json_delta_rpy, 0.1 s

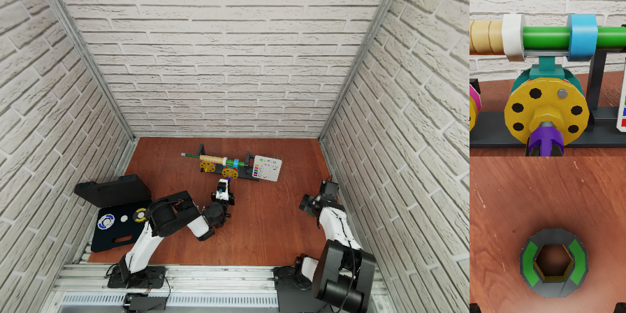R 252 -409 72, 41 -23 -88, -49 -87 0, 92. L 358 -23 107, 98 -20 4, -20 -98 1, 7. Camera -112 -58 881, 63 0 -78, 1 -100 0

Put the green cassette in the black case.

{"right": {"grip": 1.00}, "left": {"grip": 0.00}}
